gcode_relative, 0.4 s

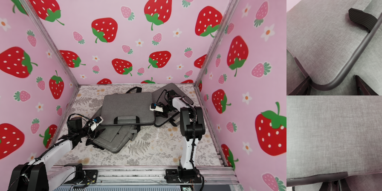R 389 -169 51, 3 66 -75, 100 -3 2, 15. L 290 225 80, 62 -49 -61, -73 -64 -22, 71. Camera -92 -88 879, 63 1 -78, 0 -100 -2

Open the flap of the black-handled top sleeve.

T1 G91 G1 X-0.5 Y0.3 Z0.2 A0.1 B0.1 C0.0 S15.4
T2 G91 G1 X0.4 Y0.8 Z16.4 A6.0 B-5.0 C-1.9 S70.4
